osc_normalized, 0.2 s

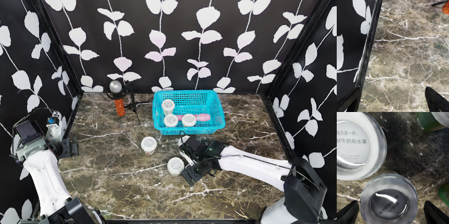R 210 -64 74, 17 11 -98, 61 -80 2, 93. L 258 455 190, 56 10 -82, 18 -98 0, 93. Camera -124 67 879, 64 -2 -77, 0 -100 2

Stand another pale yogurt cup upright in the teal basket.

[-0.003, 0.004, -0.056, 0.002, -0.004, 0.002, -0.99, 0.000, 0.000, 0.000, 0.000, 0.000, 0.000, -1.00]
